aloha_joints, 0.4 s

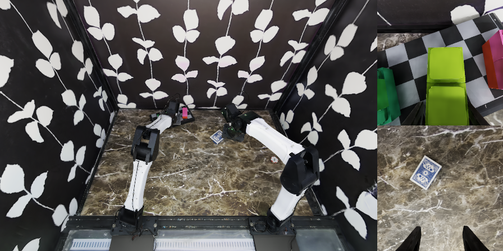R joints 29 103 92 -60 14 41, 381 -149 176, 40 -7 -92, -26 -97 -4, 51. L joints -16 141 113 -23 -12 -12, 603 168 48, 64 2 -77, 2 -100 -2, 52. Camera -136 81 884, 64 -1 -77, 0 -100 2
[-0.284, 2.461, 1.973, -0.408, -0.209, -0.204, 0.56, 0.507, 1.791, 1.601, -1.043, 0.251, 0.710, 0.55]

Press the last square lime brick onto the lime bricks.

[-0.283, 2.427, 1.992, -0.405, -0.210, -0.201, 0.56, 0.507, 1.791, 1.601, -1.043, 0.251, 0.710, 0.56]
